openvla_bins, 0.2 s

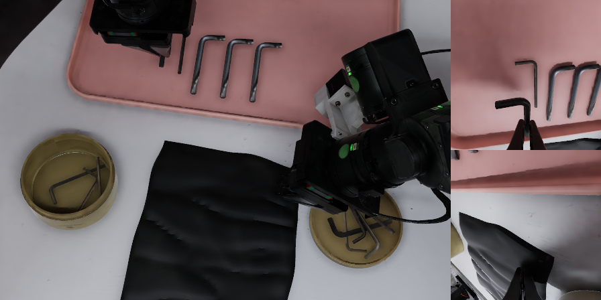R 66 41 743, -60 26 76, 78 41 48, 0. L -72 -118 779, 13 37 92, 98 6 -17, 5. Camera 701, 3 -44 -90

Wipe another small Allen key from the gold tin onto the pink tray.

128 128 128 128 128 128 0 128 131 137 128 128 128 0
